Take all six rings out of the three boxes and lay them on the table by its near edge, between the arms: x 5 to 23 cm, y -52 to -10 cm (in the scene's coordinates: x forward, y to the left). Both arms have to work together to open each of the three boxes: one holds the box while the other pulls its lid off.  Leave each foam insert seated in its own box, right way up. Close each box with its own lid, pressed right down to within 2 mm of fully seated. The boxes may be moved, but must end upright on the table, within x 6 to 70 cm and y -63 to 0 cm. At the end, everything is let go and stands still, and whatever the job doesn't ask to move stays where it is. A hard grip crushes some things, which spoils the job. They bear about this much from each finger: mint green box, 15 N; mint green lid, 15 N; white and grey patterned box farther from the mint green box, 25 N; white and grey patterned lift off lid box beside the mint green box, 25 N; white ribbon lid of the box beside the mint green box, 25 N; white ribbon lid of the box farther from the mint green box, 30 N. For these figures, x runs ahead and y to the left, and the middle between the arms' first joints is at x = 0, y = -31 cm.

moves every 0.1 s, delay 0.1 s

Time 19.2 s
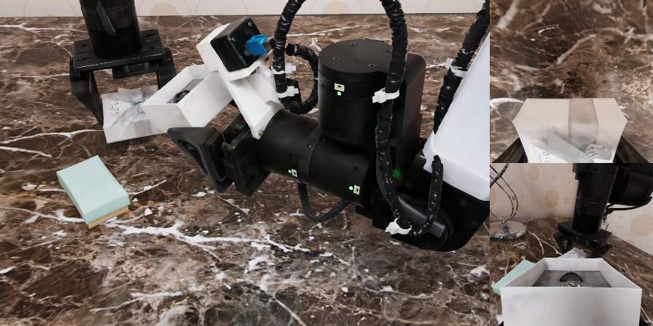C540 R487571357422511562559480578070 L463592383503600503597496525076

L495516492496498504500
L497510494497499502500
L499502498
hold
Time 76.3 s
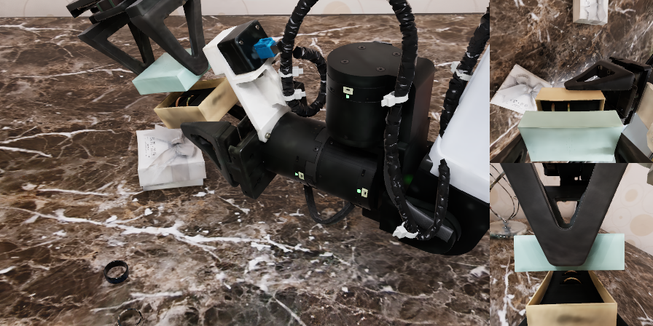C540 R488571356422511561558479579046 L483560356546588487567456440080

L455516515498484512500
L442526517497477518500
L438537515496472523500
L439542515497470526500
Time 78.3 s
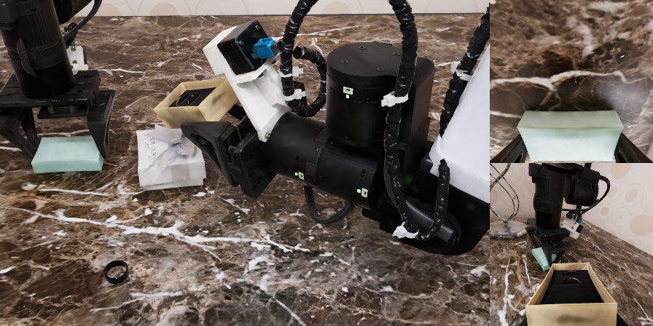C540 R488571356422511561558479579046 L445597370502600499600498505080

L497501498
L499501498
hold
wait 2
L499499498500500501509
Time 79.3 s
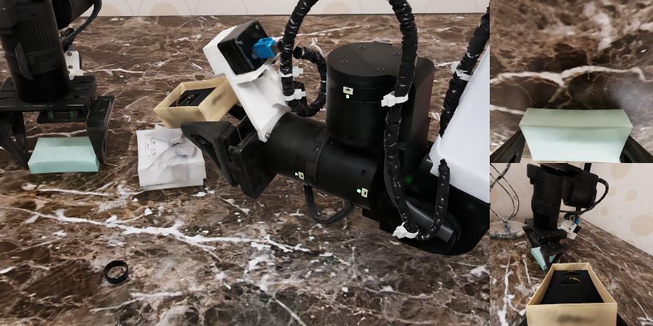C540 R488571356422511561558479579046 L444597367498600495600502505089

L529424499505521483500
L546419491505530476500
L557424483504536472500
L569436473502541470500
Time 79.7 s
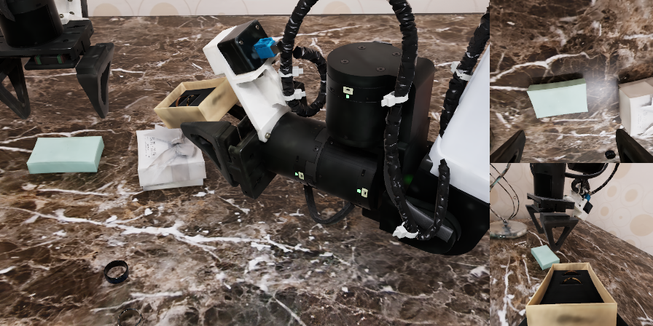C540 R488571356422511561558479579046 L450579369510600501599490489089

L576443469501542469500
L576452470502538471500
L573457473503533473500
L558473480503524478500
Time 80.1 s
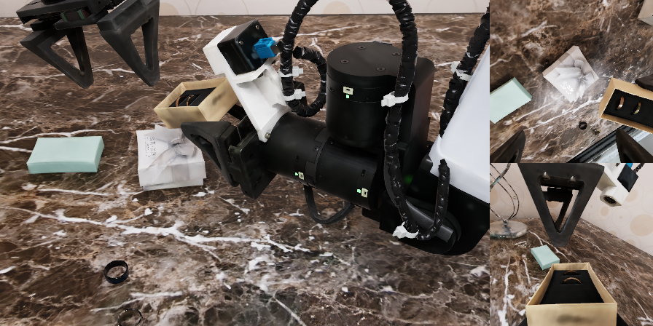C540 R488571356422511561558479579046 L470566362532595493583468455089

L544486486502517483500
L528491494502510487500
L518492497502506490500
L513493499501504492500
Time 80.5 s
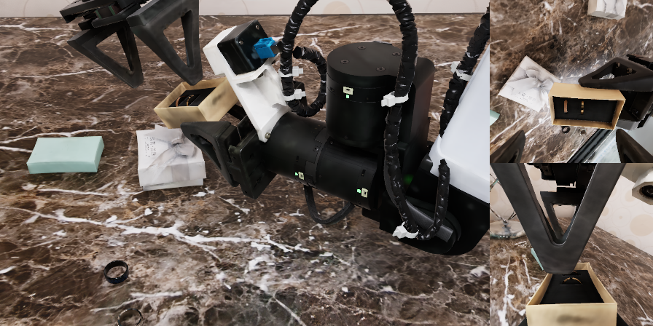C540 R488571356422511561558479579046 L480563357540591488572460443089

L511492499501504493500
L511492500501504493500
L510492500501503493500
L509492500501503494500
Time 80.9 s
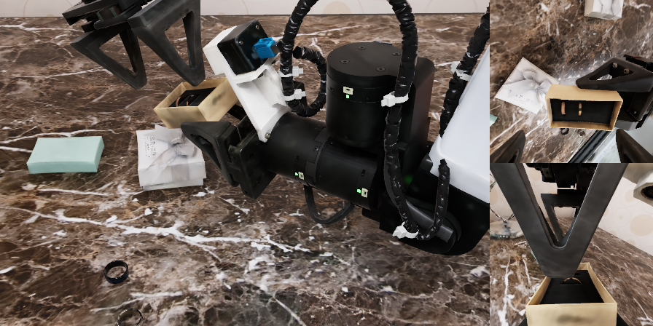C540 R488571356422511561558479579046 L481563357542590487570459442089

L507493501502502496500
L504495501502501497500
L503496502
L502496501
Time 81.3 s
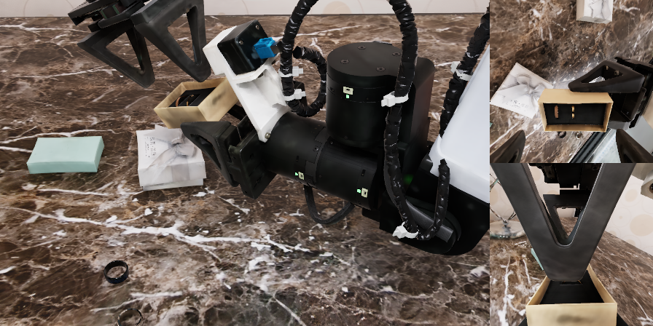C540 R488571356422511561558479579046 L483562357546588486567456441089

L501497500
L500497500
L500497500
L499497500
L499497500
L499497500
L500498500
hold
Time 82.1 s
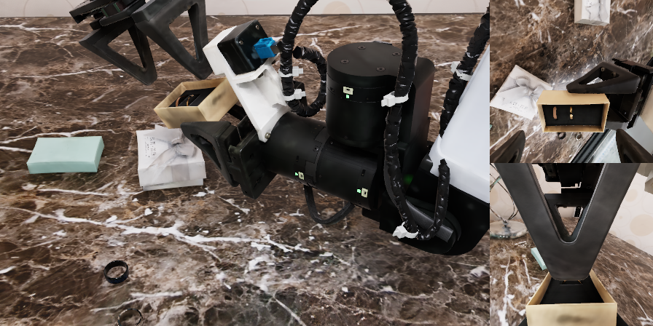C540 R488571356422511561558479579046 L483562357546588487567456440089

hold
hold
hold
L501503500500500501460
L502505500500500500460
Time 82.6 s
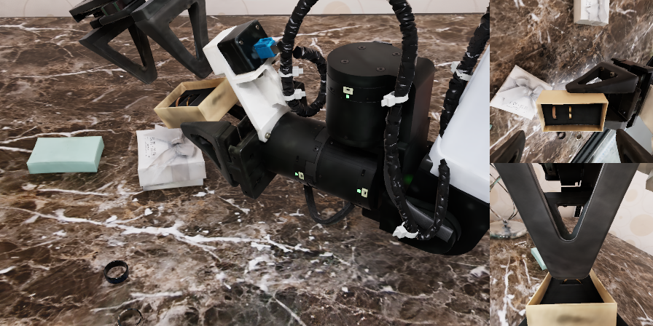C540 R488571356422511561558479579046 L483561357547588487567456440070

L503508500500499500460
L503510500499499501463
L503513498498499501473
L502515496498499501491
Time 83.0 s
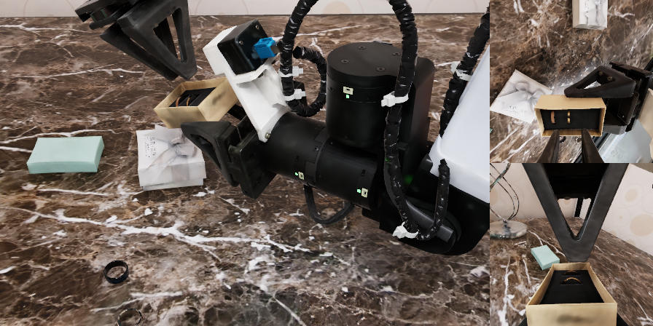C540 R488571356422511561558479579046 L485561357548587489566456439014

L502519495497499501500
L503520495497499502500
L504517497
L503516498
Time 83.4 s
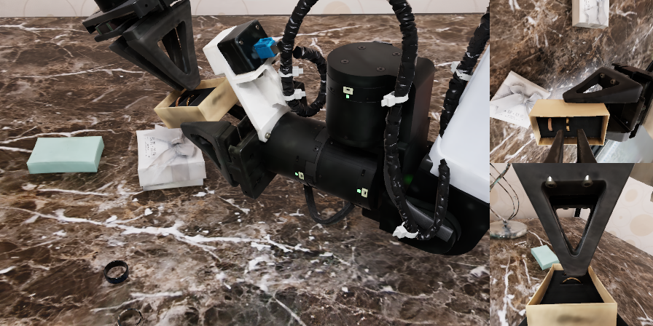C540 R488571356422511561558479579046 L487564356548587489566456439013

L500515498
L498515497497499502500
L497514497497499502500
L497513497497500502500
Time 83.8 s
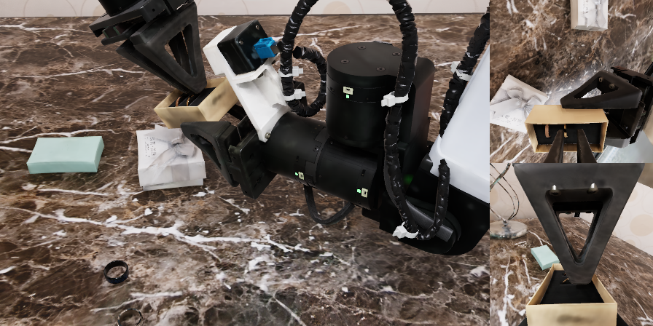C540 R488571356422511561558479579046 L488565357548587489566456439013

L497512497497500502500
L497512497497500502500
L497511497497500502500
L498509498
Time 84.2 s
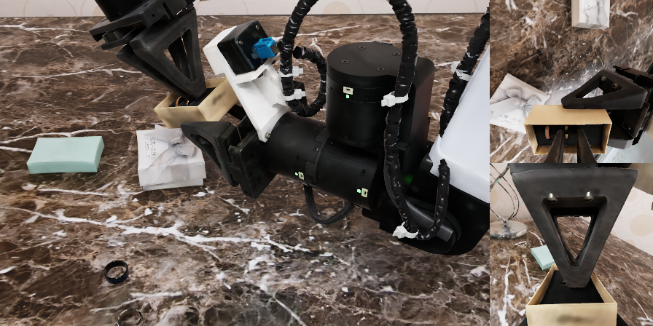C540 R488571356422511561558479579046 L487566356548587489566456439013

L499506500
L499505500
L499503500
hold
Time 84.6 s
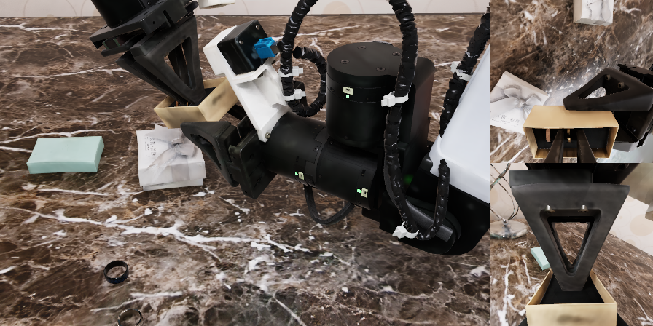C540 R488571356422511561558479579046 L487568356547587487567456440013

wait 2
L499500500500500500495
L500500500500500500495
L500500500500500500494
L500500500500500500495
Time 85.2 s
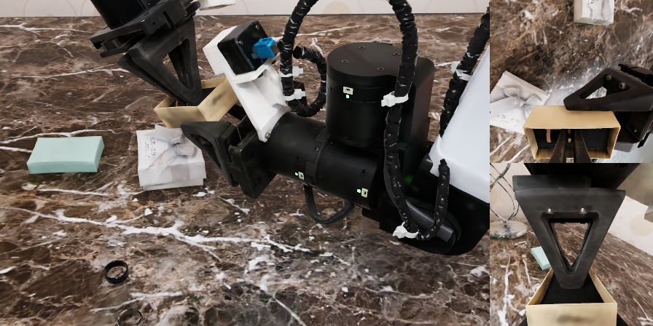C540 R488571356422511561558479579046 L487568356547588487567456440005

hold
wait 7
L495490501
L490481502
L487473499
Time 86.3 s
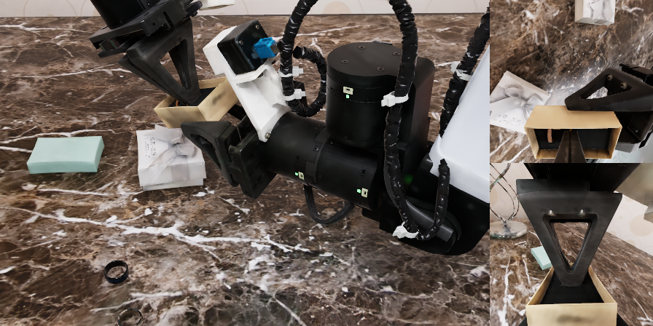C540 R488571356422511561558479579046 L487568356546588487567456440001

L485468497
L483475483
L483481471
L477499459
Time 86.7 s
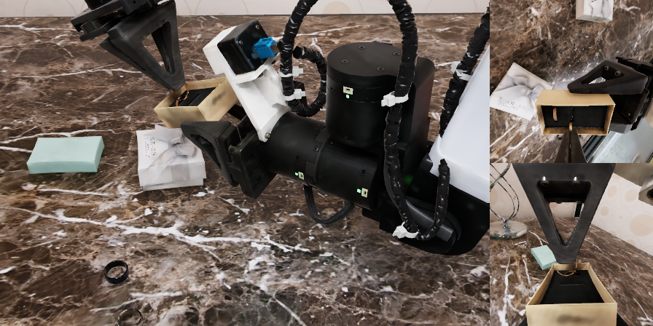C540 R488571356422511561558479579046 L482563353546588486567456441001

L473518454501501498500
L470538461500501495500
L471548474500501491500
L475551488501501489500
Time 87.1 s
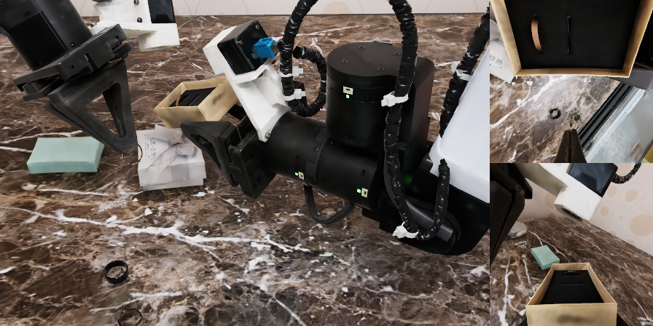C540 R488571356422511561558479579046 L472572337545587481568452444001

L480550496503502488500
L491539504506503489500
L498533508506504491500
L504521510507504493500
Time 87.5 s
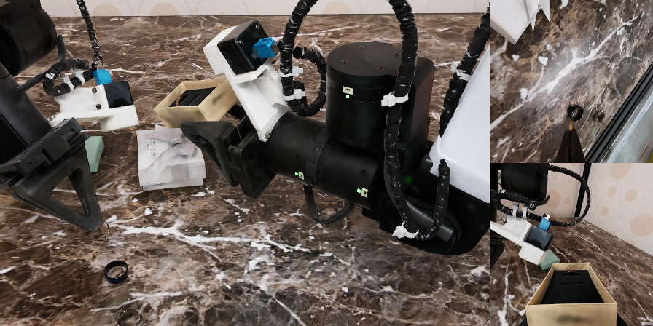C540 R488571356422511561558479579046 L464590332552583478565445448001

L505514511507503495500
L504506508506501496500
L503501506504501497500
L502499504502500497500
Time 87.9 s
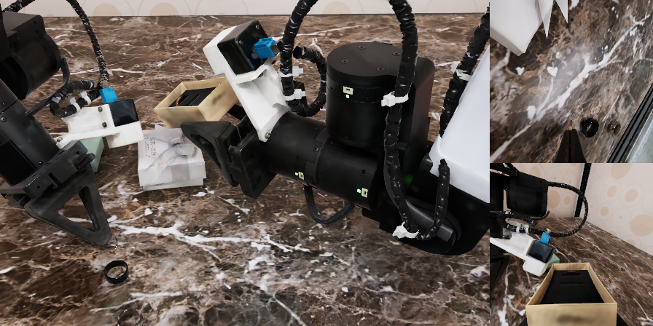C540 R488571356422511561558479579046 L464595334554582480562445444001

L501499503
L500499502
hold
hold
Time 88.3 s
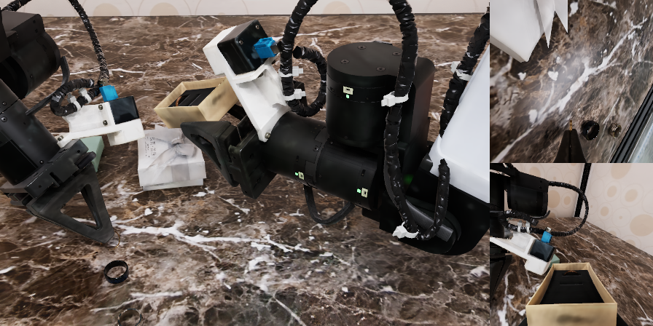C540 R488571356422511561558479579046 L465595335555581481561445443001

hold
hold
hold
L500499499500500500514
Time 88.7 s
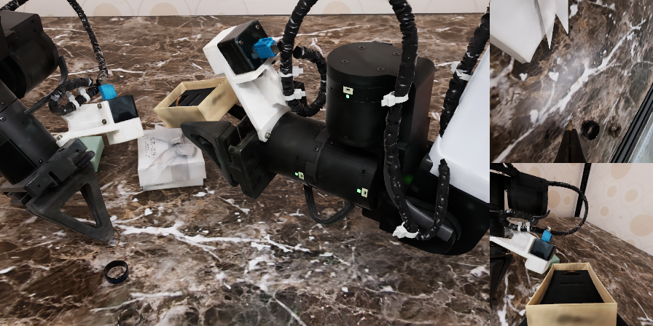C540 R488571356422511561558479579046 L465595335556581481561445443001

L500499499500500500514
L500490499500500501509
L500481499
L501472497501500502500
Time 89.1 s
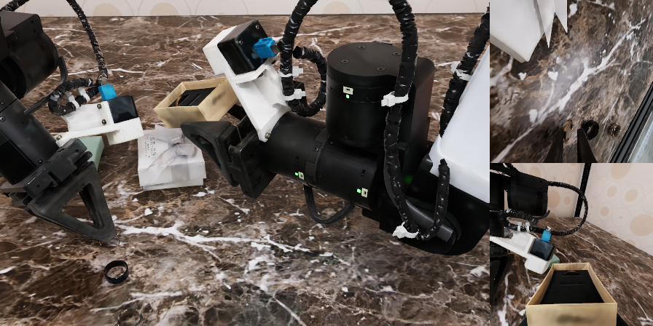C540 R488571356422511561558479579046 L464595335556581481561444443014

L503464497504500503500
L507462505505499504500
L510463511504499506500
L515459528504498508500
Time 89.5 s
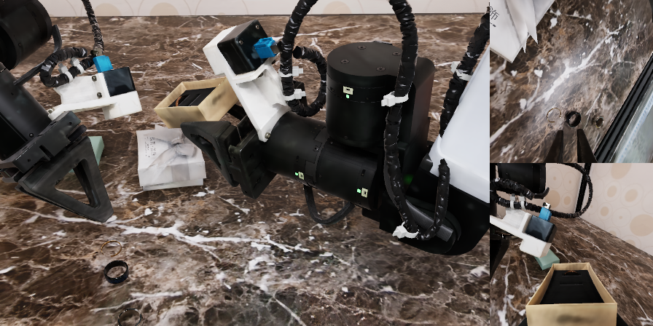C540 R488571356422511561558479579046 L467584335555582484561447441014

L518454540505497510500
L521454548503497509500
L521457548500497507500
L518470538497497506500
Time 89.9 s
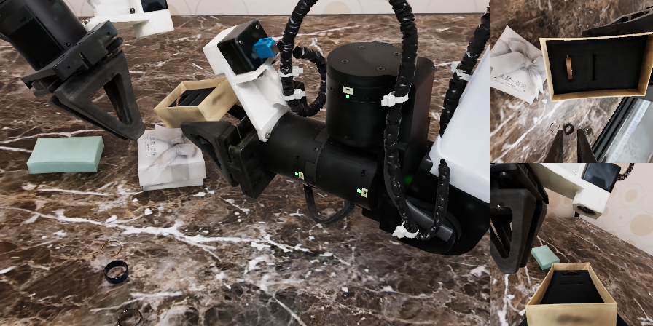C540 R488571356422511561558479579046 L474570349553584489563453438014

L515479528497497506500
L513494512497498506500
L512504505498499505500
L507506501499499504500
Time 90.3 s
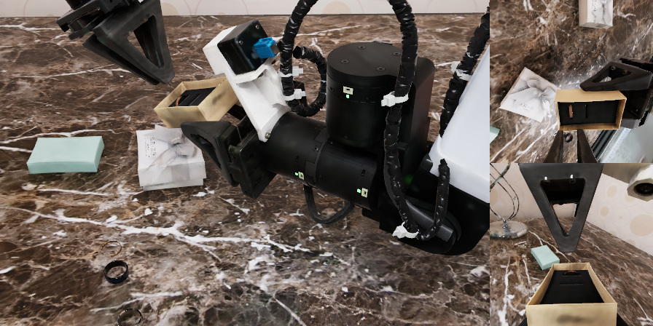C540 R488571356422511561558479579046 L480564359551585488564453439014

L503503503500498504500
L500500504501498503500
L500499504502499503500
L500499504502499503500
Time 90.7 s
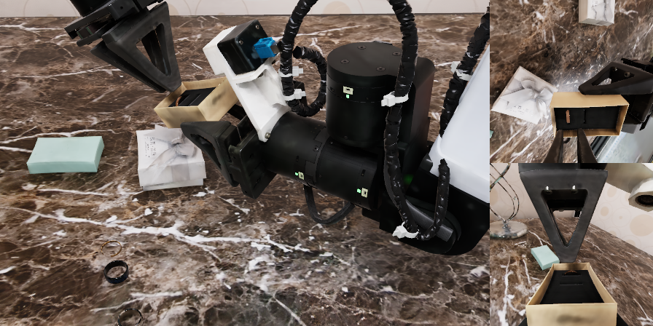C540 R488571356422511561558479579046 L481566358550585486565452441014

L500499504502499503500
L501499504502499502500
L501498503
L501499502
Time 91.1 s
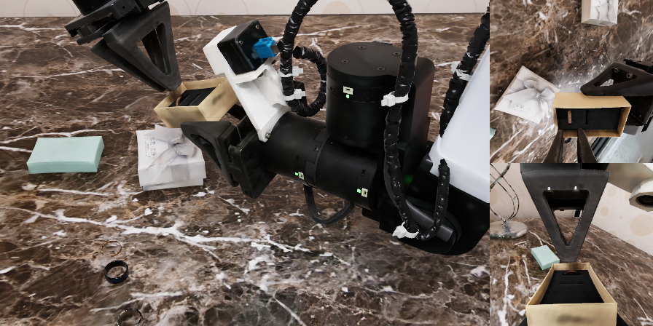C540 R488571356422511561558479579046 L481566359548587487567454441014

hold
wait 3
L503503499
L505506499
L507510499
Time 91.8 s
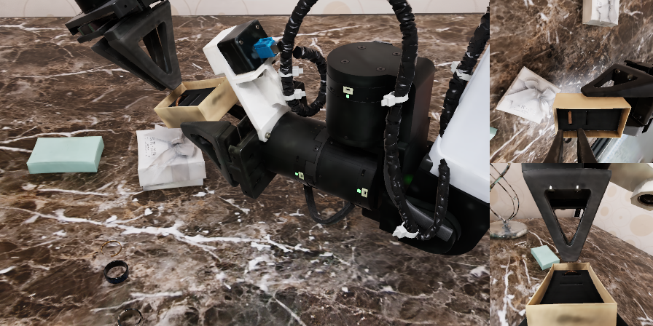C540 R488571356422511561558479579046 L482565359548587488567455441014

L507514499
L505515498
L503514498
L501510499
